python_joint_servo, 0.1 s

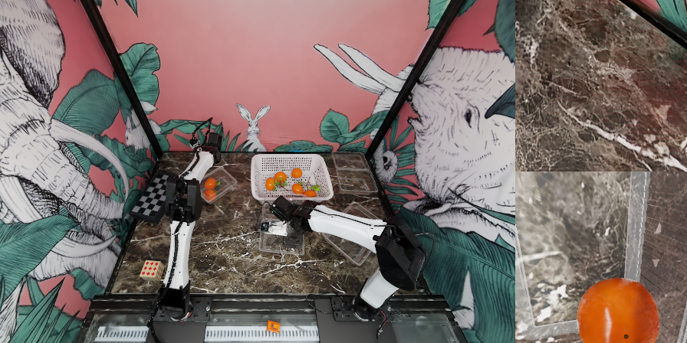R joints 49 96 65 -50 10 -37, 237 -79 76, 22 -1 -98, 97 -11 22, 71. L joints -6 142 125 -43 -33 -41, 593 317 91, 48 48 -73, 69 -72 -2, 79. Camera -122 61 882, 64 -1 -77, 0 -100 1
right.servo_j([0.847, 1.684, 1.136, -0.875, 0.172, -0.644])
right.gripper.move(0.071)
left.servo_j([-0.110, 2.474, 2.184, -0.751, -0.583, -0.720])
left.gripper.move(0.079)

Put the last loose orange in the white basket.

right.servo_j([0.826, 1.706, 1.079, -0.788, 0.167, -0.660])
left.gripper.move(0.080)
